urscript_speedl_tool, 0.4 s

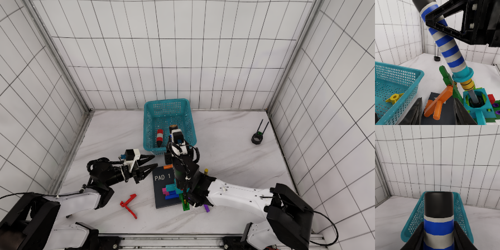R -46 592 437, -22 2 98, 98 1 22, 34. L -137 686 390, 91 2 42, 42 -2 -91, 38. Camera 886, 0 76 65, 100 0 0

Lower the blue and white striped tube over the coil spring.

speedl(in_tool([-0.014, 0.003, -0.007, 0.00, 0.00, 0.00]), a=5) # right
rq_move(194) # right
speedl(in_tool([0.000, 0.000, 0.000, 0.00, 0.00, 0.00]), a=5) # left
rq_move(153) # left
